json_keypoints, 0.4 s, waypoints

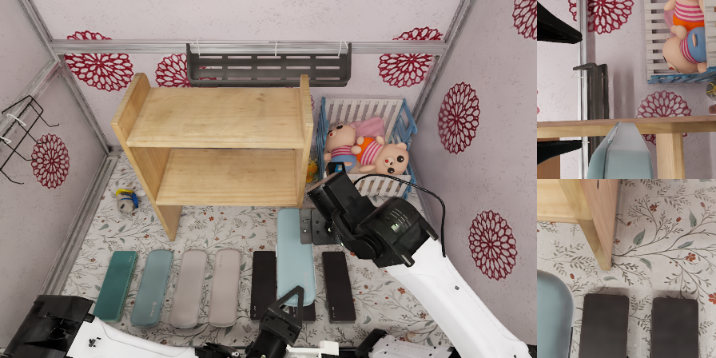R 219 -188 324, 61 5 -79, 6 -100 -1, 91. L 82 -116 273, 86 -50 -2, 1 5 -100, 20. Camera -127 -64 883, 64 0 -77, 0 -100 0
{"right": {"points": [146.4, -193.7, 419.7, 215.7, -132.7, 325.0, 222.6, -243.5, 323.8]}, "left": {"points": [-21.1, -55.9, 275.4, 82.6, -115.6, 253.7, 82.3, -117.4, 293.3]}}

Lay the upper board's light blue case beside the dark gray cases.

{"right": {"points": [138.9, -168.5, 415.1, 212.7, -113.7, 320.0, 212.0, -225.1, 320.4]}, "left": {"points": [-18.7, -75.9, 258.4, 85.5, -135.4, 248.3, 85.3, -135.7, 268.3]}}
